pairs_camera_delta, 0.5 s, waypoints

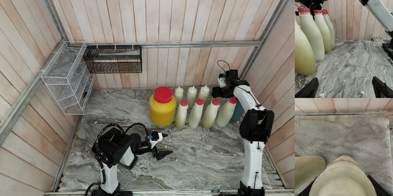R 464 -23 1064, 0 17 98, 100 -1 0, 75. L 106 237 848, 98 -12 13, 18 74 -65, 90. Camera 911, -3 -66 -75

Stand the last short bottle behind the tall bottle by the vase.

R: position x=+0 y=-38 z=-60 rotation rx=+2.7 ry=+8.2 rz=+4.3 grip=-1 | L: position x=+0 y=+0 z=+1 rotation rx=-0.6 ry=-0.1 rz=-0.1 grip=+1
